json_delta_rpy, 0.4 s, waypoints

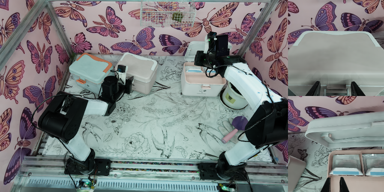R 469 -209 256, 78 11 -61, 1 -99 -16, 15. L 425 145 153, 91 -34 -24, -35 -94 0, 41. Camera -161 37 842, 56 3 -83, 4 -100 -1

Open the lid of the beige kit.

{"right": {"position": {"x": -38.1, "y": 119.6, "z": -32.7}, "rotation": {"roll": 19.2, "pitch": -1.5, "yaw": 5.5}, "grip": 0.06}, "left": {"position": {"x": 3.4, "y": -1.2, "z": -7.4}, "rotation": {"roll": -0.6, "pitch": -2.1, "yaw": -0.1}}}
